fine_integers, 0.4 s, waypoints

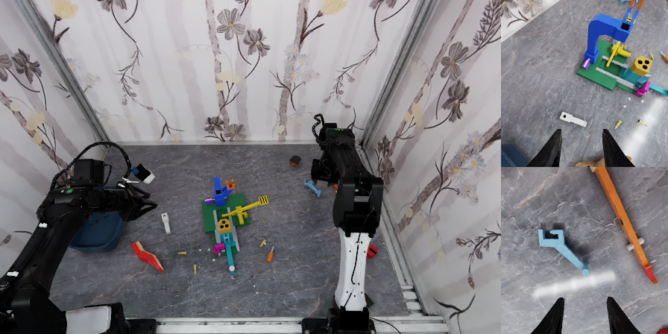R 468 -326 90, 6 -3 -100, -26 -97 1, 39. L 311 237 215, 45 -54 -71, -76 -65 1, 37. Camera -128 -65 903, 64 0 -77, 0 -100 0
46823,-32633,8983,30960,-4019,938,3895,31125,23745,21497,23955,-11044,9812,3683

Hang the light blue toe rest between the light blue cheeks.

47236,-32753,5481,30946,-4127,1048,3204,31121,23741,21492,23954,-11044,9811,3786
